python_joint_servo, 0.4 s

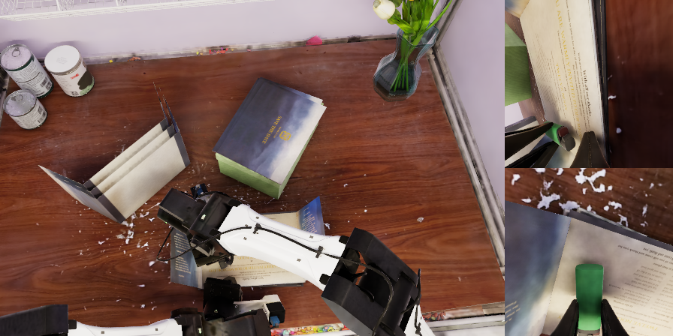R joints 60 126 99 -56 4 38, 233 80 35, 12 7 -99, 37 -93 -2, 23. L joints -77 91 32 -10 -42 28, 165 56 22, 69 -13 -71, -70 8 -70, 0. Camera 9 -6 874, 43 2 -90, 1 -100 -2
right.servo_j([1.048, 2.199, 1.721, -0.973, 0.073, 0.659])
right.gripper.move(0.023)
left.servo_j([-1.348, 1.581, 0.564, -0.180, -0.728, 0.491])
left.gripper.move(0.000)

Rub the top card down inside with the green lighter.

right.servo_j([1.051, 2.205, 1.707, -0.970, 0.087, 0.668])
right.gripper.move(0.000)
left.servo_j([-1.343, 1.583, 0.563, -0.189, -0.703, 0.499])
